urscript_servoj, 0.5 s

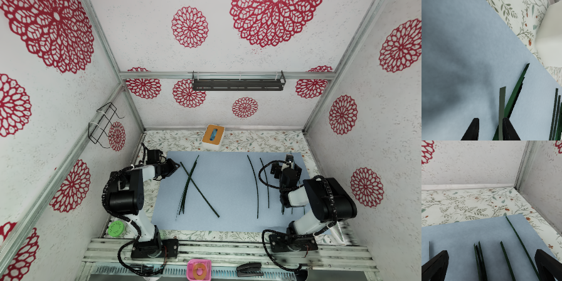R joints 1 91 12 59 22 1, 351 -357 100, 90 -34 -26, -33 -94 10, 93. L joints 4 101 49 -4 30 -33, 394 241 49, 52 -48 -71, 25 -71 66, 26. Camera -155 46 901, 66 -1 -75, -4 -100 -2
servoj([0.0156, 1.5798, 0.2173, 1.0355, 0.3754, 0.0134]) # right
rq_move(0) # right
servoj([0.0692, 1.7696, 0.8572, -0.0682, 0.5201, -0.5758]) # left
rq_move(184) # left

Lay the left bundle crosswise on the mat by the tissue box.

servoj([0.0828, 1.8397, 0.8415, 0.1131, 0.6130, -0.6837]) # left
rq_move(188) # left
